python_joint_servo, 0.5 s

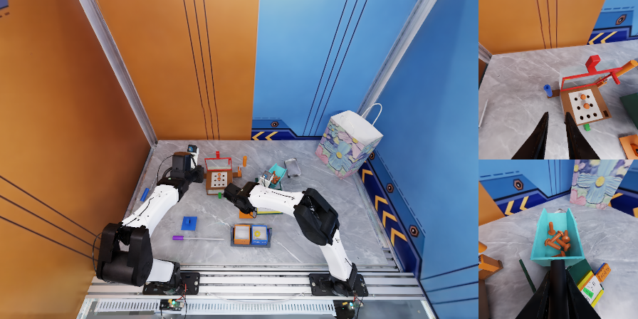R joints 55 125 92 -60 60 92, 354 -60 111, 70 -52 -49, -60 -80 -1, 17. L joints -8 81 55 -12 1 0, 408 243 183, 77 -12 -62, -15 -99 0, 24. Camera -124 54 879, 64 1 -76, 1 -100 0
right.servo_j([0.959, 2.173, 1.610, -1.044, 1.048, 1.614])
right.gripper.move(0.017)
left.servo_j([-0.148, 1.418, 0.953, -0.208, 0.016, 0.003])
left.gripper.move(0.024)

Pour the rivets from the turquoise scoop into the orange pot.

right.servo_j([1.025, 2.080, 1.642, -1.193, 1.034, 1.619])
right.gripper.move(0.000)
